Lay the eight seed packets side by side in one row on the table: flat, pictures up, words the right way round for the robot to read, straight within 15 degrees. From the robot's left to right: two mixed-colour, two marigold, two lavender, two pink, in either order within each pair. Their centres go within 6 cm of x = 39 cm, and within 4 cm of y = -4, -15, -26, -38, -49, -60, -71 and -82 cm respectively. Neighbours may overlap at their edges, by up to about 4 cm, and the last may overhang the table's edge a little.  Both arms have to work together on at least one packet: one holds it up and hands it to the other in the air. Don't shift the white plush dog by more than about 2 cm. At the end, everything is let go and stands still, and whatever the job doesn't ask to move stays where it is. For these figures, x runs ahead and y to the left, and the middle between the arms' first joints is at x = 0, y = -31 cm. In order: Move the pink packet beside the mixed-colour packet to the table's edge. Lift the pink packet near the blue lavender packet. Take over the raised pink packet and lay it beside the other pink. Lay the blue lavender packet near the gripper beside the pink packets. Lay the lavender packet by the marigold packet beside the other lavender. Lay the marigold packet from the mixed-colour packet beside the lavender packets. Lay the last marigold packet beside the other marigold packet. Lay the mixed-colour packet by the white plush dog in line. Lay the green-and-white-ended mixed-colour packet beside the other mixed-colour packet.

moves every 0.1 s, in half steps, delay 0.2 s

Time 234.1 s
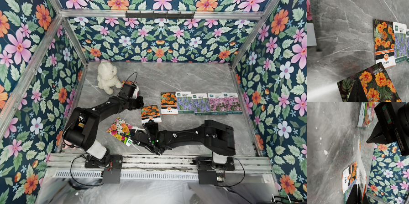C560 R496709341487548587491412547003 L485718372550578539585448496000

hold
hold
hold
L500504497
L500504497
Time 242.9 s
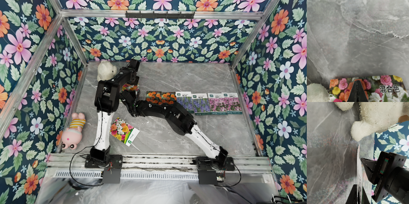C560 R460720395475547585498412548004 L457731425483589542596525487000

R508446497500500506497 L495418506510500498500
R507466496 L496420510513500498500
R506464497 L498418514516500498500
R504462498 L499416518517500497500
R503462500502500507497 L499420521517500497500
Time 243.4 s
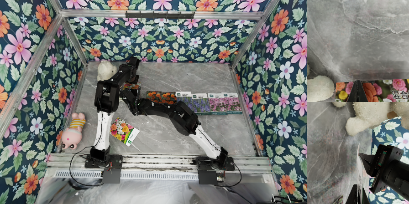C560 R462715394475548584497413549004 L457728423482591539596525486000

R501464501502500507497 L501438517514500500500
R501476501 L500470508507500501500
R500494500
R499506499 L494516497
R499510499 L496516499
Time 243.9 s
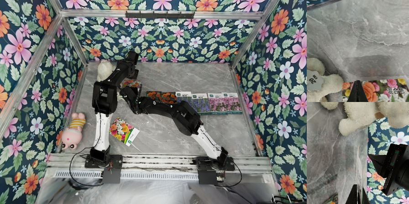C560 R462709394474546585501412548004 L458716426485587547596524488000

R499508499 L496514499
R499508499 L499514499
R499508499 L499514499
R499508499 L499516499
R499508499 L499514499
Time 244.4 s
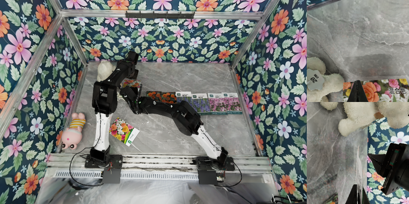C560 R462709394474546585501412548004 L457716426483587547596525488000

R499508499 L500514500
R500508500 L501514499
R500508500 L501510499
R500506500 L500504500
R500506500
R500506500
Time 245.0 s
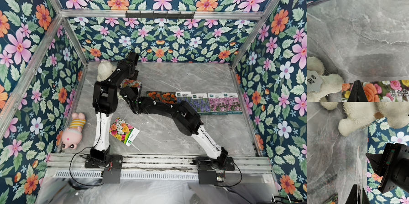C560 R462709394474546585501412548004 L457718426483587545596525488000

R480490478492496500497 L485472483507498496500
R460472457483492501497 L469444466513494493500
R430464426477490501497 L440414435522488485500
R402472391476488499497 L417370428538482480500
R418522401480490498497 L407360418545480476500
R454578424481494491497 L410370421546480475500
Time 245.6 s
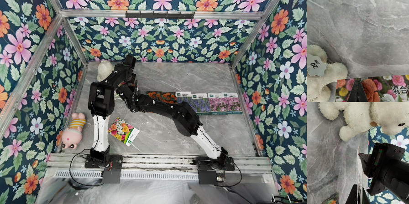C560 R453701388469550581502416553004 L449714415482587546597524492000

R496608463487500485497 L413386421546482475500
R513598495490504488497 L414396419543482475500
R513572501496504493514 L414398416542484476500
R503544500500502500509 L415396415543486477500
R498548493500502503518 L431408427539490479500
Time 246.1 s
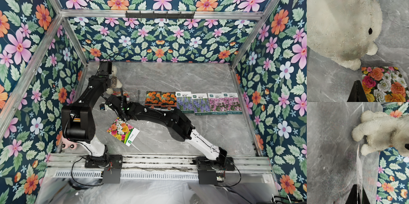C560 R447714376469558575495420560005 L428695395483577561599513511000

R498558484500502503510 L447424439533494482500
R496574477502502504511 L481450471522502488500
R496586475503502503505 L501474490514506491500
R492572459 L513486501510508495500
R488554448 L513488501508506497500
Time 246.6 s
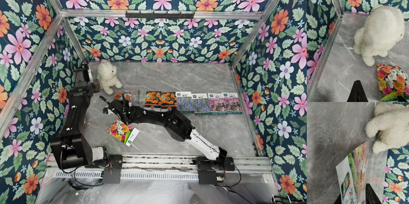C560 R449725374470559575496421561028 L415683383483568571598502522000

R489522435504502504500 L519510482497514500500
R491498428506504505500 L529528464486524503500
R506460435509490503506 L542554438472536507500
R523432434508472500506 L550572421461544510500
R552426412513452495509 L557584408454550511500
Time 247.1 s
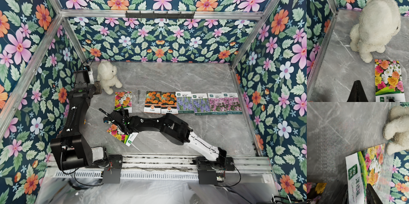C560 R448732365469557576496420559029 L417686381487571569599503515000

R560420395517440499506 L559590402451552511500
R560420378521430506509 L563590398449554510500
R548420370523424511506 L560590395449554510500
R545426367523422513509 L558588395449552510500
R547434368524422512506 L556588396448552512500
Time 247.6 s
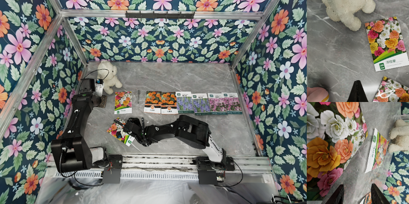C560 R469728342451559564469419550044 L427705364499590544598510481000

R524450402520438514506 L549594401447550513500
R502466433517454514500 L542602405444548513500
R486478462515466514505 L526596423451540511500
R492490468512472511500 L515582443461534510500
R491490475509478508500 L505546466478522506500
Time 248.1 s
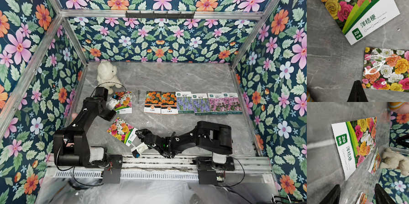C560 R479725325430553549457415530054 L437723347502599512586504449000

R487486482506484508500 L502522483489514503500
R484484488504490507500 L501504490496506502500
R490488490504494504500 L501502490
R493492490503494503500 L502502489
R494494492 L502502489
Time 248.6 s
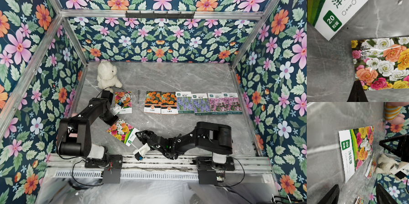C560 R479724323426550545457413525055 L438729344500600504581502441000

R496496493 L502502489
R497498494 L501502490
R497498497 L500502492
L500502492
L501502493
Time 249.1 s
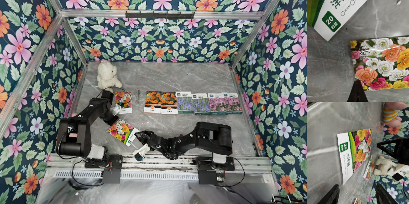C560 R478724322424548543457412523055 L438729344500600503581502441000

L500502494
hold
hold
hold
hold
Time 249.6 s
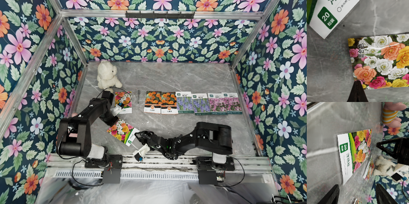C560 R478724322424548543457412523055 L438729343500600502580501441000

R496506493500504500500 L501516501
R490512488500508500500 L503532503
R488518489499508499500 L502540504
R490518502499508501500 L503536511
R493512513500508503500 L502526518508500500500
R493508513500508503500 L503522520508500500500
R492506514500508503500 L502516518508500500500
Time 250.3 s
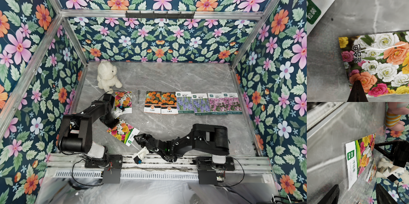C560 R477727319425550543456413523055 L438736341500600499580500440000

R489504514500506506500 L502516513506500500500
R486504517500506506500 L502516513506500500500
R485506519499506504500 L502516513506500500500
R478502520499506504500 L502516513506500500500
R474500522 L502516513506500500500
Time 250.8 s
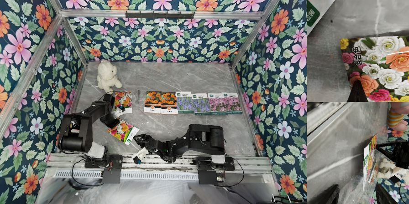C560 R476730319425550543456413523055 L438736341500600499580500440000

R467500529 L502516513506500500500
R460500537 L502516513506500500500
R455500540 L502516513506500500500
R456504538 L502516513506500500500
R474508528500500494475 L502514513506500500500
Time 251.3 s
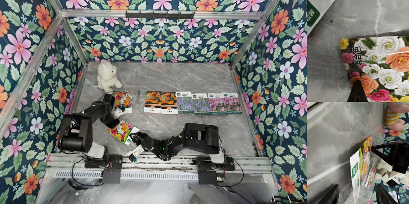C560 R468728323424547545460412524055 L438736341500600499580500440000

R491512519500500492475 L502512513506500500500
R499502513500500494464 L502510513
R493480516500502500477 L502506513
R488458519502504504480 L500486514
R482438522504504507490 L499468516
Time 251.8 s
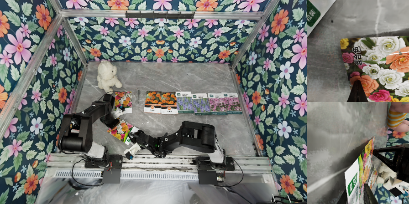C560 R466731324426552543454414525010 L438736341499600499580500440000

R486426520503504503493 L495440517
R502446513501502493500 L494416519
R506424511 L489398520506500497500
R503402511 L484396517504498496500
R502420513 L487430505
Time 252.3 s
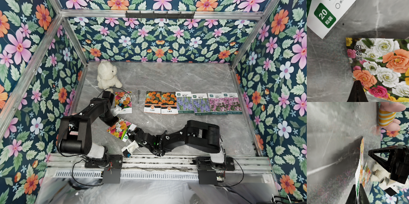C560 R464720326425549544457413524004 L437726345499600502580502440000

R503452511 L494460495
R507486510 L500482492
R507500510500502494497 L501484499
R506494511 L500484506
R502488510 L502484510507500498500
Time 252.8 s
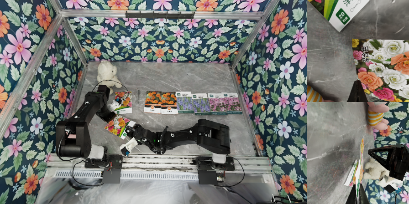C560 R463711326425548544458413524003 L435719344499600500580501440000

R499484507 L500486511507500498500
R496482504 L500488511507500498500
R496482502 L500494508
R497488503 L499498504
R499496501
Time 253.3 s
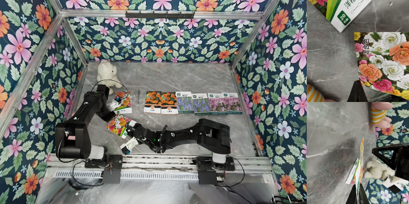C560 R464711327426549545457413524003 L435718345500600502580501440000

hold
hold
hold
hold
hold
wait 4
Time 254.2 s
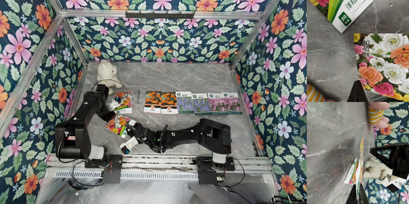C560 R464710327425549545457413524003 L435718345500600502580501440000

hold
R502490518499520501498 L486470506500500500514
R505480538499538501498 L469442512500500500513
R511482568499558499498 L436418525499500501524
R521498591498570496498 L413416525494502500514
R533526605495576490498 L417438513487506499521
R543550612494580486498 L434458503481510496514
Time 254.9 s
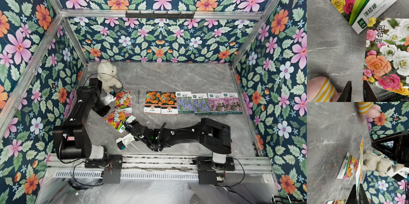C560 R461701335432543559469410530003 L425704353499599510582507444025

R547554616494582483498 L473486488480512495508
R549546612497582486498 L495502485483510495500
R550542607495580487498 L509512478486508495500
R554544603497580486498 L509514484489504495500
R555558599495574485498 L508514488490502496500
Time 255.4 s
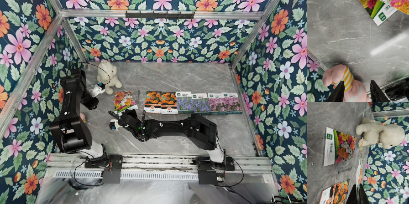C560 R462702357465546582487411544003 L416698355499600507581505441039

R558574590497568483498 L507514490490502496500
R558590558497550480498 L505512491491502497500
R552596530497534480498 L505510494494502497500
R543588504497518480498 L504506496
R527574498500512486498 L503504497
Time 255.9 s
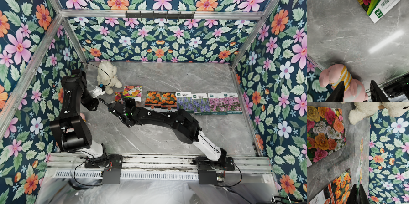C560 R467709375497548588503412548003 L417699354500600503580502440039

R520562494501508487514 L503504497
R520562491501506487510 L503504497
R518574487501506487519 L500504497
R518584481501504487510
R515598475501504487510
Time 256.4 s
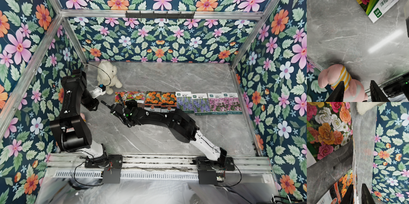C560 R469715375500549587504413549017 L417699353500600503580501440039

R513606468501504487505
R510592452502502489500
R509574440501502490500
R512546429503504491500
R510528425503504491500
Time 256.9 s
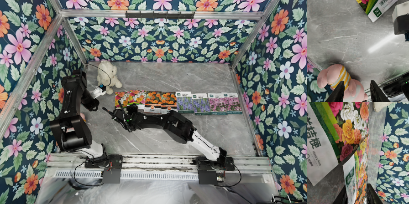C560 R469726371501550587503413549028 L417699353500600502580501440039

R525502444504506487500
R537474466502506486500
R569448491504506487506 L526502475
R593422500505506489506 L552506450
R611410505505504491506 L584504420
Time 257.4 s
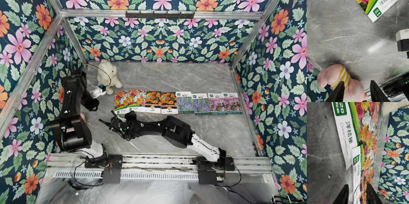C560 R468728361500550586502414550029 L417700353501600502580501440039

R611410514507504496500 L599494406506494503500
R590460513505504494505 L575514425506490503500
R565506506504502493500 L546540448503486503500
R535528500503500491500 L515536478501484501500
R523528496501500490500 L504518501506486503500
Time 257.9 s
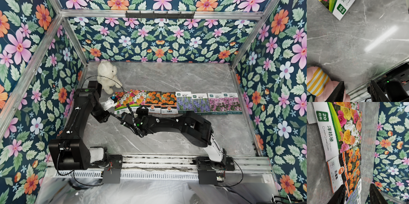C560 R486713362502549587504413549039 L435704335501600499576499436039

R511508500501500493500 L499494518511490502500
R511504500 L498492514511494502500
R513506498501500493500 L496492510509494503500
R514506500501502493500 L497492509509496503500
R514506500501502493500 L497494506506496503500
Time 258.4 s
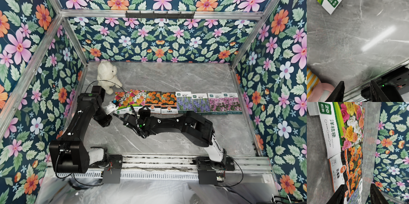C560 R488715362502549587502413549039 L435707335501600500579499439039

R513504498500502494500 L496496504
R513504498500502494500 L497498503
R511502500
R507500501
R504498501
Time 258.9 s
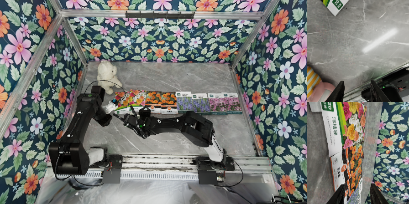C560 R489716362503549587500413549039 L435707335500600502580501441039

hold
hold
hold
hold
hold
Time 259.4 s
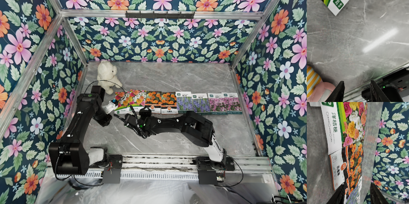C560 R490716362504549587499413549039 L435707335500600502580501441039

hold
hold
hold
hold
hold
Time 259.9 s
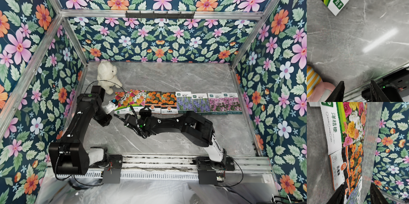C560 R490716362504549587499413549039 L435707335500600502580501441039

hold
hold
hold
hold
hold
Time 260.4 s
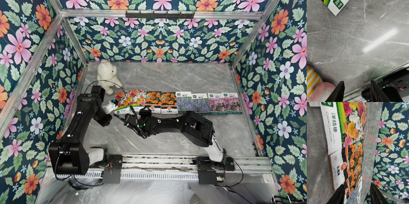C560 R490716362504549587499413549039 L435707335500600502580501441039

done
